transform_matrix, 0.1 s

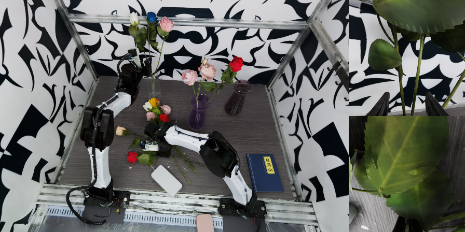R 228 69 14, 1 6 -100, 100 -4 1, 3. L 630 189 275, 97 -23 2, -23 -95 23, 46. Camera -121 -2 928, 54 3 -84, 6 -100 1
right matrix: 0.035 0.999 0.008 0.228 0.998 -0.036 0.058 0.069 0.058 0.006 -0.998 0.014; gripper: 0.003
left matrix: 0.037 -0.230 0.973 0.630 0.224 -0.946 -0.232 0.189 0.974 0.227 0.017 0.275; gripper: 0.046

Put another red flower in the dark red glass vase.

right matrix: -0.007 1.000 0.005 0.201 0.998 0.007 0.068 0.050 0.068 0.005 -0.998 0.019; gripper: 0.000
left matrix: -0.019 -0.243 0.970 0.582 0.231 -0.945 -0.233 0.202 0.973 0.220 0.074 0.314
